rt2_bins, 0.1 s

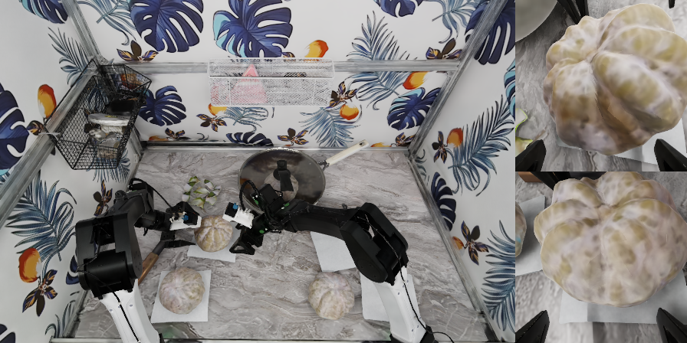R 344 111 47, 1 74 -67, 95 -21 -21, 92. L 382 251 55, 13 -70 -71, -95 11 -29, 92. Camera -99 67 864, 66 -4 -75, -7 -100 -1

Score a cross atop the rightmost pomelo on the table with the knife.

0 128 128 129 128 128 128 0 128 128 130 128 128 128 0
